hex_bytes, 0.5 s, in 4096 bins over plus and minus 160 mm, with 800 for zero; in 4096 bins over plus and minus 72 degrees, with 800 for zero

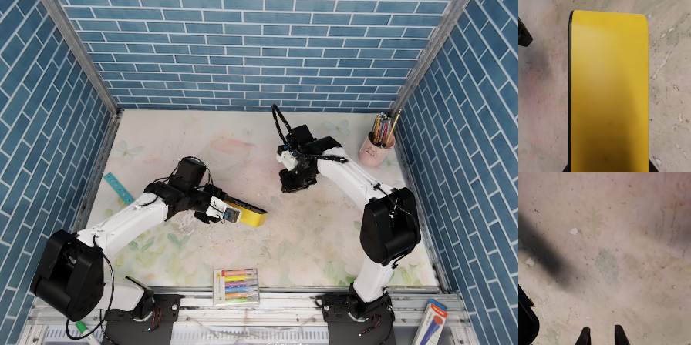R 105 801 432, -29 95 6, 89 25 39, 15. L -76 794 360, 65 74 16, -34 47 -82, 41. Camera 909, 2 85 52, 100 -2 0

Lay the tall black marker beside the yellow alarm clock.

91AC8A6A15609E595AB138A8493A0866673D569FFF
